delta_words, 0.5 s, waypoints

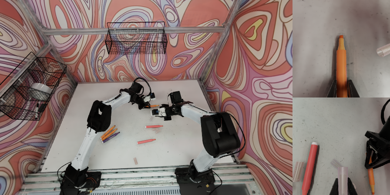R 62 708 427, -70 69 20, -13 -39 91, 14. L 15 778 546, 65 75 9, 15 -2 -99, 14. Camera 792, -1 78 63, 100 1 0

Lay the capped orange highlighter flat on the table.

R right 0 tipaway 0 close 14 L left 10 up 46 near 10 ccw 1 close 14
